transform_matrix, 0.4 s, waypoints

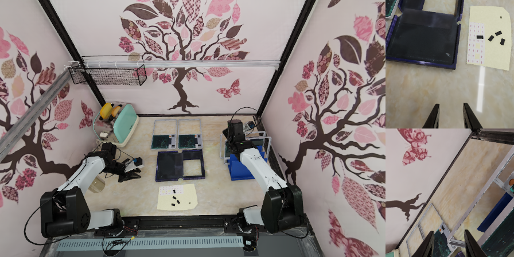R 405 -274 222, 81 -14 -56, -53 -57 -63, 37. L 222 224 111, 10 -60 -79, -98 -18 1, 28. Camera -127 -62 892, 64 0 -77, -2 -100 -1
right matrix: 0.233 -0.532 0.814 0.405 -0.812 -0.567 -0.139 -0.274 0.536 -0.629 -0.564 0.222; gripper: 0.037
left matrix: 0.150 -0.984 0.099 0.222 -0.781 -0.179 -0.599 0.224 0.607 0.013 -0.795 0.111; gripper: 0.028

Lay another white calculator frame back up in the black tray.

right matrix: -0.220 -0.485 0.846 0.342 -0.940 -0.125 -0.317 -0.361 0.259 -0.866 -0.428 0.210; gripper: 0.038
left matrix: 0.149 -0.984 0.099 0.222 -0.780 -0.178 -0.600 0.224 0.608 0.013 -0.794 0.111
